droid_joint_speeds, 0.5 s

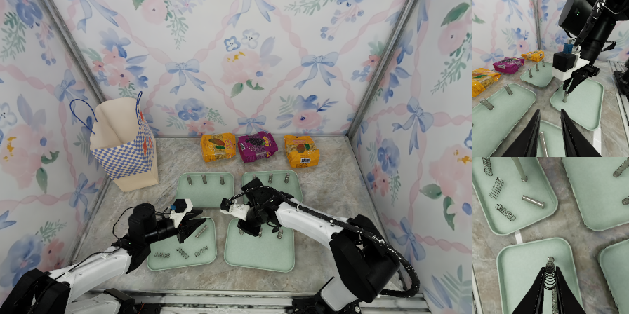R joints 36 89 55 -30 -16 -31, 258 -58 82, 16 47 -87, 94 -33 0, 17. L joints -24 70 20 31 37 11, 258 74 153, 43 -87 -25, -89 -45 1, 30. Camera -103 -56 878, 64 1 -76, -3 -100 -3

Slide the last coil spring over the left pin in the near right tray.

[0.00, 0.04, -0.06, 0.10, 0.00, 0.00, 1.00, 0.00, 0.00, 0.00, 0.00, 0.00, 0.00, 0.66]
